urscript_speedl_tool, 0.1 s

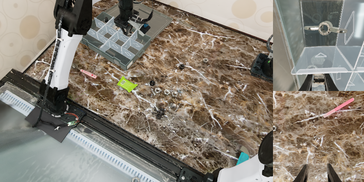R 427 548 347, 20 91 36, 88 0 -47, 31. L -44 649 645, 0 100 1, -58 0 -82, 19. Camera 696, 0 89 45, 100 0 0

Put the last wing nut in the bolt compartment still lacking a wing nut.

speedl(in_tool([0.000, 0.000, 0.000, 0.00, 0.00, 0.00]), a=5) # right
rq_move(169) # right
speedl(in_tool([0.000, 0.000, 0.000, 0.00, 0.00, 0.00]), a=5) # left
rq_move(238) # left
